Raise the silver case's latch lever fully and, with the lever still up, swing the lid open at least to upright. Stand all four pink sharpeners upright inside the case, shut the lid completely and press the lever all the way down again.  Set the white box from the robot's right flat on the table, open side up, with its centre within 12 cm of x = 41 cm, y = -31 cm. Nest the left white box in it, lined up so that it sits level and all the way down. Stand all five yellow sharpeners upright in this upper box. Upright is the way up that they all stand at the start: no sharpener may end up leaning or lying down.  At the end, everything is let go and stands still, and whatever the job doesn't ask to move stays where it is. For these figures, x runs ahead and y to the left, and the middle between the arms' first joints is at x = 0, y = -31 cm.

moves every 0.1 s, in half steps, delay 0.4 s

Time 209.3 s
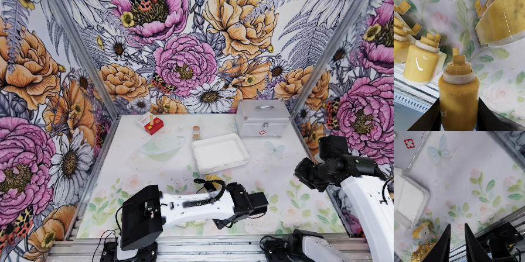C550 R595655320499594534571524434025 L519677293493598518585497553048

L461374578519508484490
L470418580516510492490
L486440592517512494490
L494464599515510495490
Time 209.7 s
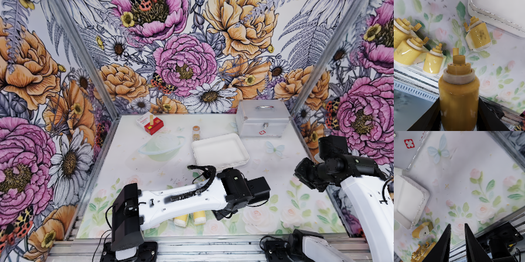C550 R595655320499594534571524434025 L518660298499598520586491550048

L500478576514510497490
L502478580514510497490
L498466586515512495490
L494456604518510491490
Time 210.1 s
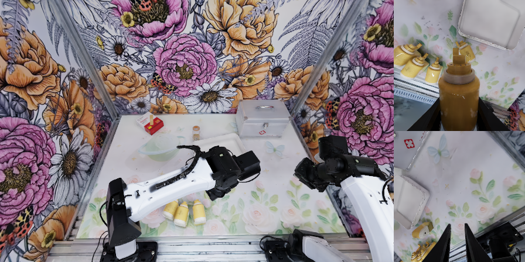C550 R595655320499594534571524434025 L515652310502597524587487547048

L494456581516508492490
L495458579516508492490
L495460579515510495490
L492458591515512495490
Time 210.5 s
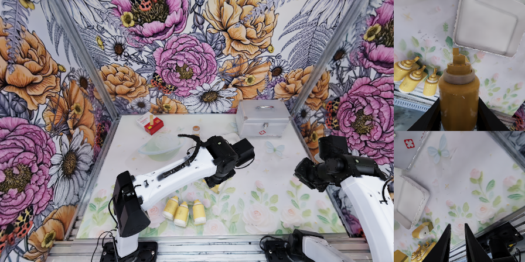C550 R595655320499594534571524434025 L514654321500597524590489543048

L481464601513510498490
L478470598511510499490
L478474585507512501490
L486472552506510499490
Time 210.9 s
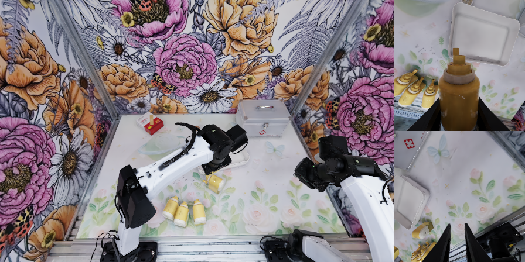C550 R595655320499594534571524434025 L512654333501596527591489539048

L494484532504508498490
L500492518504506498490
L504498518503504496490
L504498521503502496490
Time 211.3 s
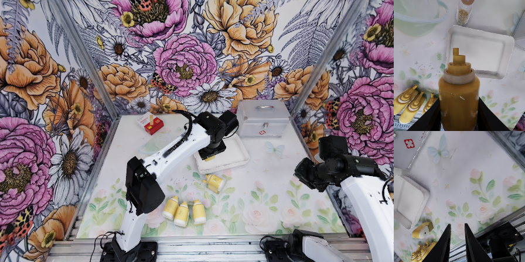C550 R595655320499594534571524434025 L509655348499596528593491536048

L502494521503500496490
L503488523506498495490
L503482523508498494490
L503478523508498494490
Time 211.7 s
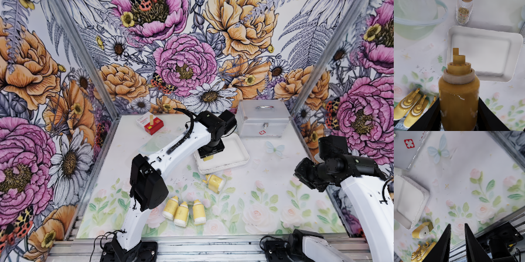C550 R595655320499594534571524434025 L508659350496597524595496532048

L503478523508498494490
L503480523508498494490
L502474521509498491490
L503468519511498490490
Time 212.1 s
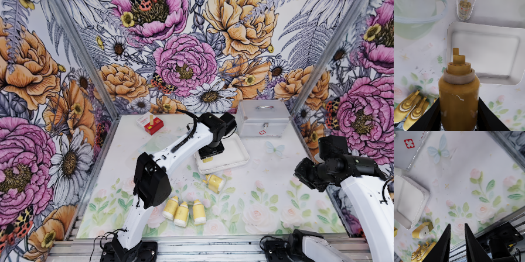C550 R595655320499594534571524434025 L508663351494598521595499531048

L503464519511496490490
L502464517511496490490
L501464515509496491490
L502464517511496490490
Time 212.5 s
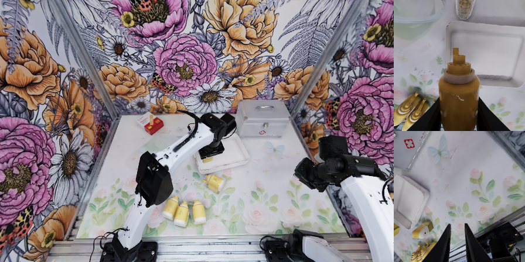C550 R595655320499594534571524434025 L508665352493598520595500531048

L503466514509496491490
L501472511508498494490
L502476504506498495490
L500482500
L500484500
L499484498
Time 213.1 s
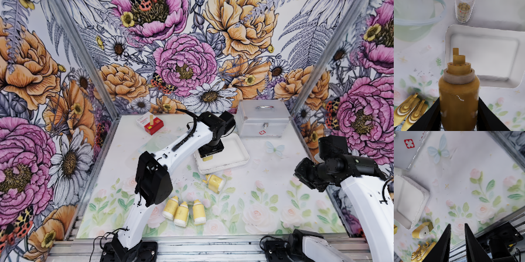C550 R595655320499594534571524434025 L508664353495597522595498532048

L499484498
L499488498
L499496498
L500502500
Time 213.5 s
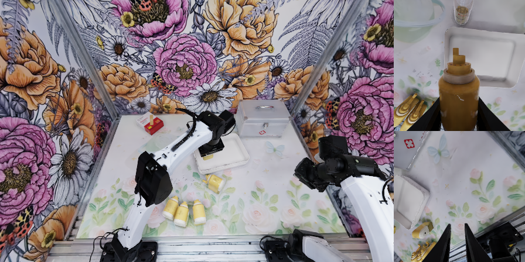C550 R595655320499594534571524434025 L509663354496597523595497532048

L500504500
L500504500
L500504500
L500504500
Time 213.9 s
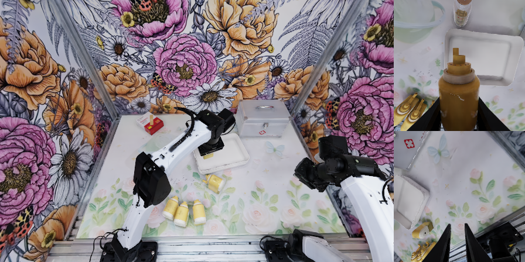C550 R595655320499594534571524434025 L509661354497597524595495532048

L500504500
L500504500
L500504500
L500504500
L500504500
L504534503496500504490
L506564504491502509490
L506572504489502510490
L506596504489502510490
L505606502489502510490
L504602500491502509490
L508576503496502504490
L506566504
L504562503
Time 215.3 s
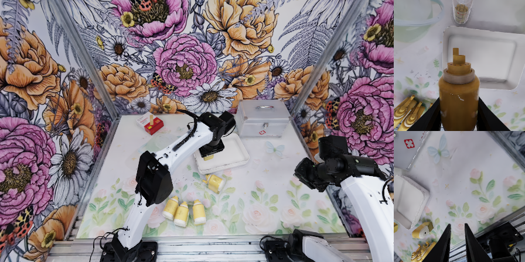C550 R595655320499594534571524434025 L509667354495597522595498532048

L502560499
L502554499
L502548499
L501546497
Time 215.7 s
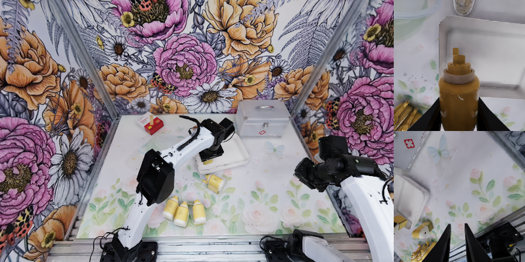C550 R595655320499594534571524434025 L509676354494598521595499532048

L500548496496500504490
L497550495494500505490
L497548495494500505490
L495548494494500505490
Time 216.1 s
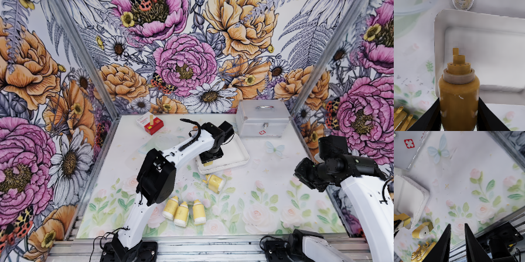C550 R595655320499594534571524434025 L510680355494598521595499532048

L494546492492502506490
L493542490492502506490
L496540491494502505490
L496538491494502505490
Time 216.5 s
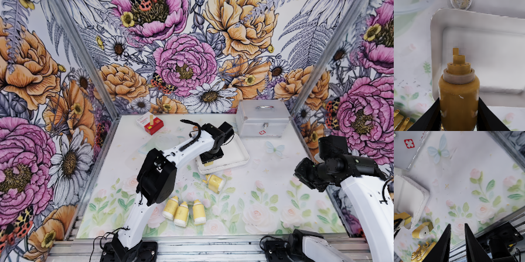C550 R595655320499594534571524434025 L510681356495597522595498532048

L495538489494502505490
L496530491494502505490
L497522495496500504490
L499510498
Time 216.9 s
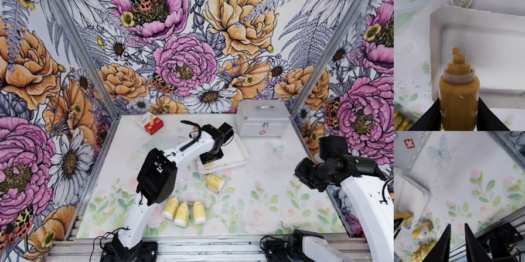C550 R595655320499594534571524434025 L510683355495597522595498532048

L501506497
L500504500
L500506500
L500504500
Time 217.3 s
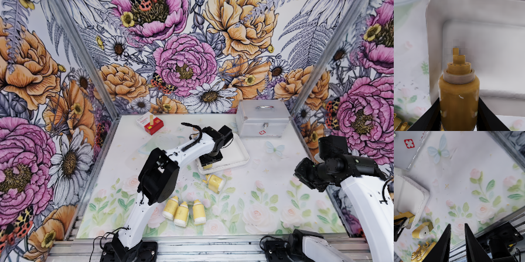C550 R595655320499594534571524434025 L509686355493598520595500532048

L500504500
L500504500
L501504502
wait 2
L499504498
L499504498
L499504498
L497504499
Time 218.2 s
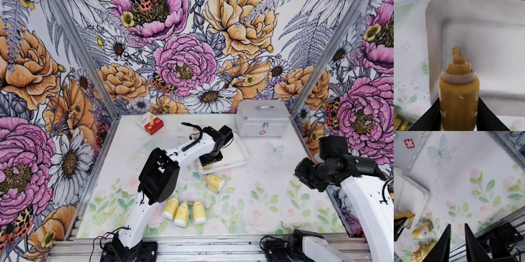C550 R595655320499594534571524434025 L509686355493598520595501532048

L497504499
L499504498
L499504498
L499504498498500501514
L497504499498500501510
L499502498500500500507
L499488498
L503476501
L501474502
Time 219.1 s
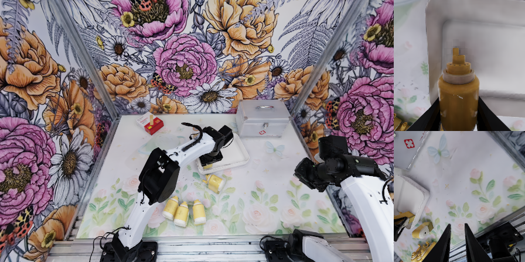C550 R595655320499594534571524434025 L509687355492598519595501532054

L501472502
L501474502
L503476501
L503482501
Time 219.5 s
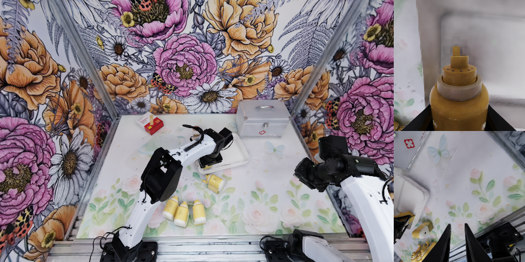C550 R595655320499594534571524434025 L509690354491598518595503532057

L501494502
hold
hold
L500504500
